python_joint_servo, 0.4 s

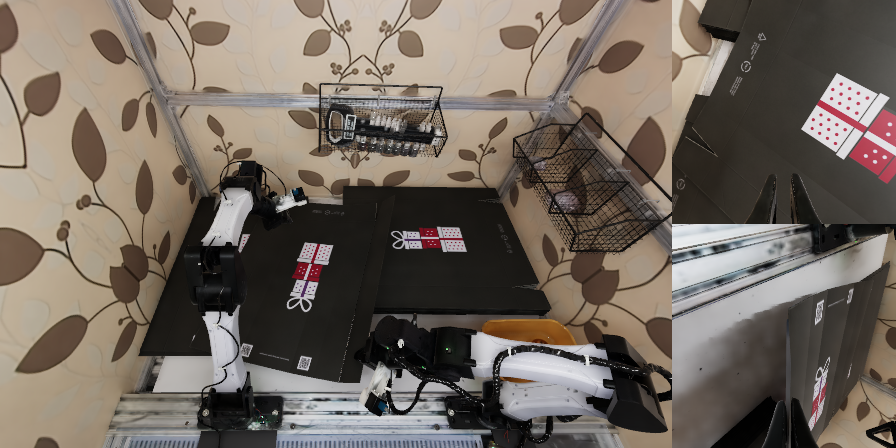R joints 72 71 44 -24 -1 -92, 98 15 132, 18 63 -76, 19 73 65, 2. L joints -1 124 116 -62 29 69, 494 219 167, 32 -48 -82, -93 -31 -18, 9. Camera -123 79 885, 64 -1 -77, -1 -100 1
right.servo_j([1.262, 1.236, 0.772, -0.419, -0.025, -1.611])
right.gripper.move(0.002)
left.servo_j([-0.009, 2.157, 2.028, -1.078, 0.510, 1.202])
left.gripper.move(0.009)

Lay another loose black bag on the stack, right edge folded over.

right.servo_j([1.026, 1.490, 0.885, -0.285, -0.337, -1.935])
right.gripper.move(0.000)
left.gripper.move(0.008)
